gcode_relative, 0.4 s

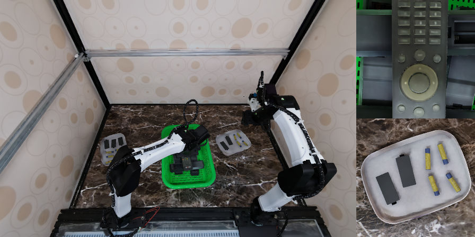R 364 -295 271, 41 1 -91, 2 -100 0, 61. L 275 16 141, 35 0 -94, 16 -99 6, 60. Camera -129 65 881, 65 -1 -76, -1 -100 1

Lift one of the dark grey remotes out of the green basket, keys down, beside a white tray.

T1 G91 G1 X0.0 Y0.0 Z0.0 A0.0 B0.0 C0.0 S60.4
T2 G91 G1 X-1.7 Y-4.4 Z-29.9 A0.6 B0.3 C0.1 S53.4
